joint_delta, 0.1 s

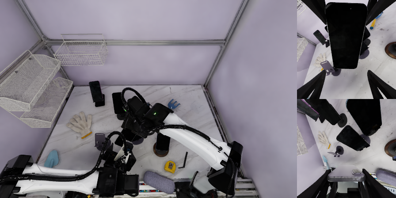R joints 52 91 92 -60 -1 71, 230 8 231, 29 41 -87, -23 -85 -48, 71. L joints -89 85 56 -60 -64 -57, 153 62 163, 90 0 -44, -23 -86 -46, 92. Camera -57 -62 795, 64 -1 -77, -1 -100 1

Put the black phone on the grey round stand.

R500500500500500500486 L509497497522502522501
